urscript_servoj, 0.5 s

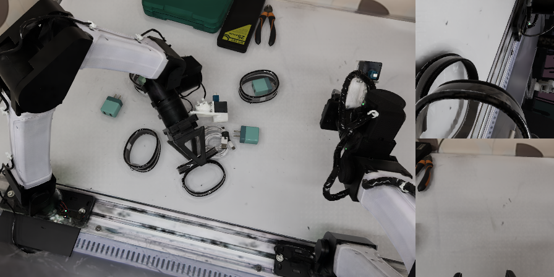R joints 3 65 20 19 0 -1, 340 -280 126, 91 6 -42, 7 -100 0, 28. L joints -37 119 70 -59 61 18, 158 1 57, -64 -61 -48, -33 -34 88, 72. Camera -85 -81 698, 42 10 -90, 22 -98 0
servoj([0.0505, 1.1343, 0.3566, 0.3303, -0.0028, -0.0171]) # right
rq_move(179) # right
servoj([-0.6525, 2.0773, 1.2274, -1.0324, 1.0572, 0.3134]) # left
rq_move(59) # left

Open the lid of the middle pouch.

servoj([-0.6551, 2.0811, 1.2346, -1.0670, 1.0854, 0.3498]) # left
rq_move(77) # left
